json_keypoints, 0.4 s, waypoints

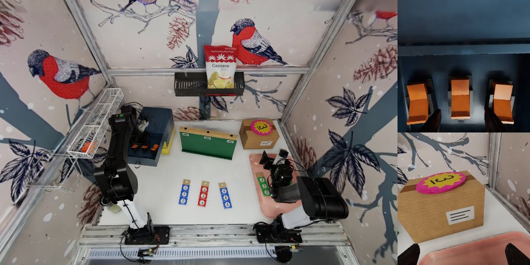R 362 -352 127, 97 -20 -15, -22 -97 -9, 96. L 392 352 212, 26 -6 -96, -16 -99 2, 45. Camera -116 61 899, 64 0 -77, -1 -100 -1
{"right": {"points": [245.5, -328.1, 145.1, 374.2, -296.4, 132.5, 348.9, -408.6, 121.6]}, "left": {"points": [360.7, 359.4, 327.6, 386.3, 319.7, 212.6, 396.8, 384.1, 211.2]}}

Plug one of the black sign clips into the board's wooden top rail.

{"left": {"points": [359.7, 359.7, 329.8, 386.0, 322.3, 214.1, 395.5, 387.6, 213.9]}}
